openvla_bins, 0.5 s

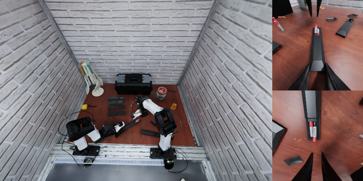R 51 238 929, -7 64 76, -47 -69 54, 20. L -116 351 902, 75 0 66, 49 67 -55, 40. Camera 932, -1 -64 -77

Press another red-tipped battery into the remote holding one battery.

124 134 131 129 129 129 55 128 128 128 128 128 128 83
